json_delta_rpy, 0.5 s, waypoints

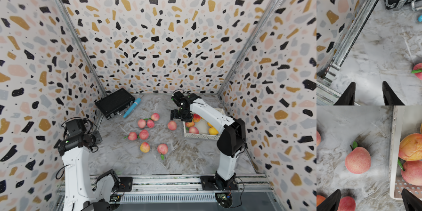R 352 -97 142, 13 2 -99, -11 -99 -4, 93. L 199 421 175, 42 24 -87, 50 -86 1, 40. Camera -57 65 790, 64 -2 -77, -1 -100 2

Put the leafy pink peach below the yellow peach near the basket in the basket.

{"right": {"position": {"x": 9.5, "y": 28.6, "z": -14.5}, "rotation": {"roll": -2.5, "pitch": -0.7, "yaw": -4.4}}, "left": {"position": {"x": -0.1, "y": -0.1, "z": 0.1}, "rotation": {"roll": 0.0, "pitch": 0.0, "yaw": 0.1}}}
